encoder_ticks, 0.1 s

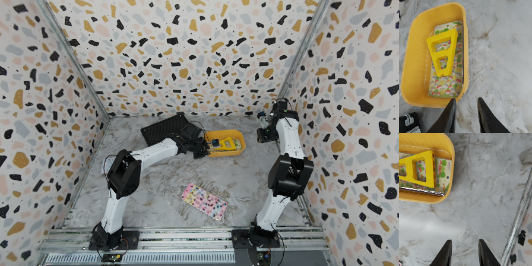R joints -14 109 106 -72 -8 -26, 410 -383 185, 29 7 -96, 22 -97 0, 31. L joints -42 124 99 -24 19 43, 388 -111 115, 26 -64 -72, -96 -8 -28, 29. Camera -123 -52 880, 64 -1 -77, -1 -100 1
1889,3291,3255,1230,1951,1751,31,1574,3456,3175,1773,2260,2540,29

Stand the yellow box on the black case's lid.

1890,3295,3257,1228,1953,1753,31,1574,3461,3179,1774,2259,2538,30
